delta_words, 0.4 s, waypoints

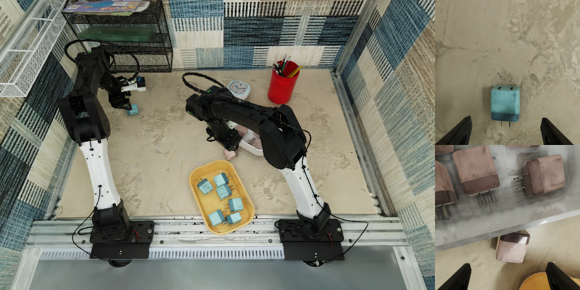R 25 783 482, 28 96 7, 66 -14 -74, 74. L -377 781 685, 22 96 16, 22 11 -97, 69. Camera 860, -2 86 52, 100 2 0

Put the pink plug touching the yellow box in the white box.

R right 6 down 32 away 1 tipleft 1 open 1 L left 8 down 35 away 9 tipaway 0 open 1
